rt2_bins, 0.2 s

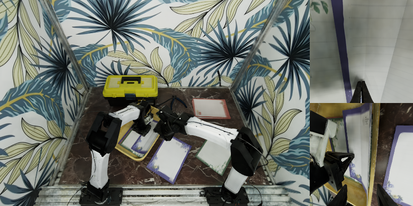R 281 27 122, 23 41 -88, -46 -76 -47, 46. L 322 111 23, -9 -16 -98, -49 -85 18, 0. Camera -112 55 883, 62 -1 -78, -1 -100 1

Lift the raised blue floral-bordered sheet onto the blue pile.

0 130 129 121 127 128 126 116 128 127 128 128 129 127 255
